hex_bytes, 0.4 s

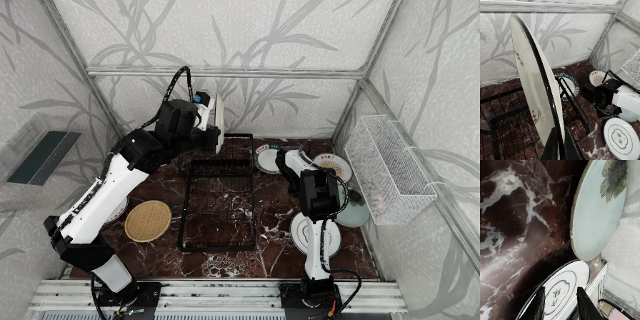R 301 812 467, 63 74 -26, 70 -68 -24, 31. L -65 458 482, 48 47 74, 88 -19 -44, 6. Camera 883, 1 77 64, 100 -1 0

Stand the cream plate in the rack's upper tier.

A3F9429E082B820862AE169F6DC83F80B88D819FFF
